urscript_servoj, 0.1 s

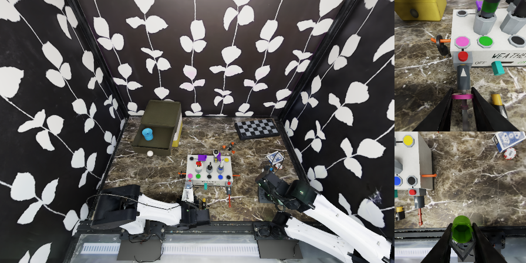R joints 48 43 45 -75 17 47, 129 -239 152, 39 -1 -92, -4 -100 -1, 33. L joints -85 84 32 -29 -50 -78, 147 99 54, 77 -2 -64, -4 -100 -1, 33. Camera -118 68 886, 63 -1 -77, 0 -100 1
servoj([0.8346, 0.7481, 0.7778, -1.3176, 0.3015, 0.8130]) # right
rq_move(164) # right
servoj([-1.4787, 1.4700, 0.5554, -0.5094, -0.8813, -1.3607]) # left
rq_move(163) # left

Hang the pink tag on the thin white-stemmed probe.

rq_move(193) # right
servoj([-1.4820, 1.4816, 0.5528, -0.4872, -0.8762, -1.3671]) # left
rq_move(192) # left
